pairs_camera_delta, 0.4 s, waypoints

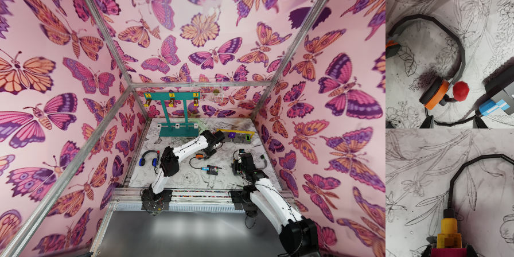R 341 255 825, 4 -1 100, 100 1 -4, 28. L 111 175 803, 6 48 87, 57 70 -43, 34. Camera 872, -2 -63 -78

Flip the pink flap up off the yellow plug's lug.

R: position x=+0 y=-5 z=-1 rotation rx=+0.6 ry=+0.1 rz=+0.4 grip=-6 | L: position x=+0 y=-2 z=+0 rotation rx=-0.2 ry=-0.3 rz=-0.3 grip=+1
